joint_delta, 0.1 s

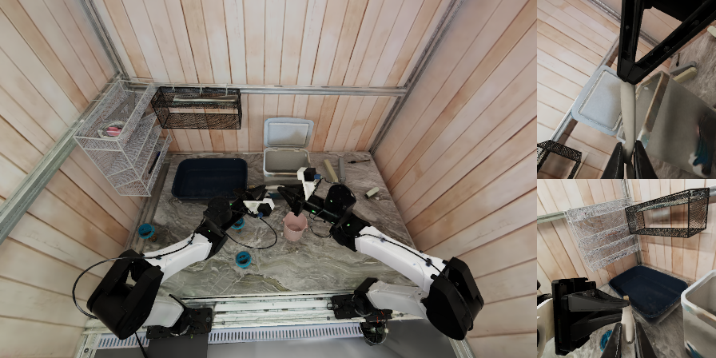R joints 32 69 41 26 -20 12, 312 -46 292, 61 79 -4, 76 -61 -23, 10. L joints -36 83 39 47 15 56, 338 13 261, 64 -77 4, -39 -37 -84, 11. Camera -92 52 865, 61 -8 -79, -9 -100 3

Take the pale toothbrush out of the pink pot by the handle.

R500500500500500500528 L500500500500500501489
